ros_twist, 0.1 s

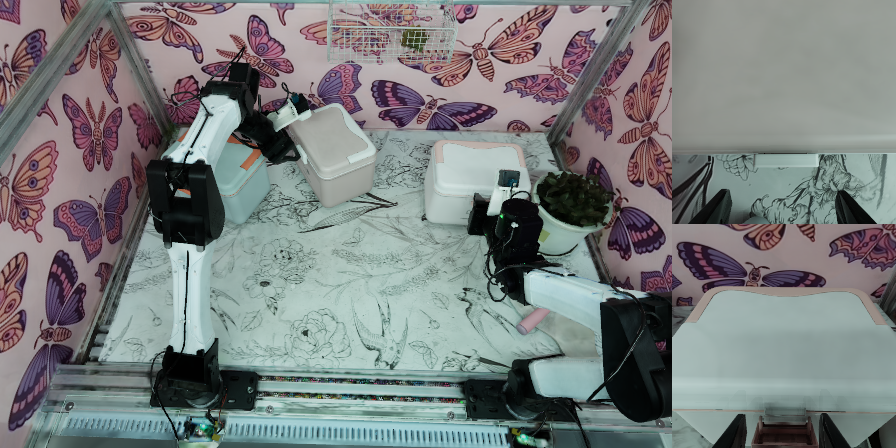R 379 -267 158, 95 -4 -30, -4 -100 1, 45. L 521 175 155, 28 -51 -81, -88 -48 0, 61. Camera -161 37 842, 56 3 -83, 4 -100 -1

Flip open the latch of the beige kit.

right_twist: {linear: {x: 0.000, y: 0.000, z: 0.000}, angular: {x: 0.00, y: 0.00, z: 0.00}}
right_gripper: {position: 0.045}
left_twist: {linear: {x: -0.002, y: -0.003, z: 0.004}, angular: {x: 0.00, y: 0.00, z: 0.00}}
left_gripper: {position: 0.062}
